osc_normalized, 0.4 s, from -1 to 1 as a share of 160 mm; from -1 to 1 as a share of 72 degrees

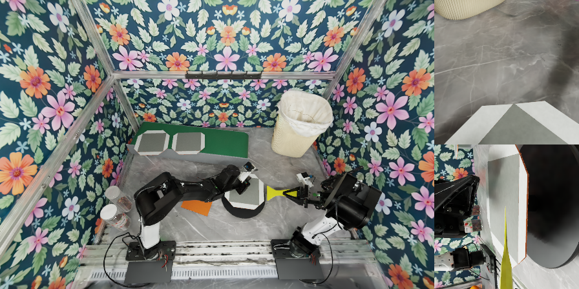R 194 -281 133, 31 88 -35, -6 -35 -94, 7. L 279 -127 123, 46 -76 -46, -86 -52 0, 0. Camera -146 42 898, 64 -2 -77, -2 -100 1

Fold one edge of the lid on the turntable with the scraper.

[0.096, -0.071, -0.225, -0.132, 0.018, 0.016, 1.00, -0.059, 0.105, -0.201, 0.099, 0.061, -0.001, 1.00]
